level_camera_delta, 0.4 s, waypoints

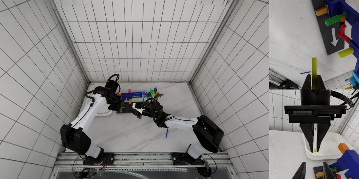R -33 656 386, -96 9 27, 24 -25 94, 25. L -103 674 409, 31 93 18, 25 -26 93, 6. Camera 893, 0 76 65, 100 0 0

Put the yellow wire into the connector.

R471502509500502498501 L500500500500500500494
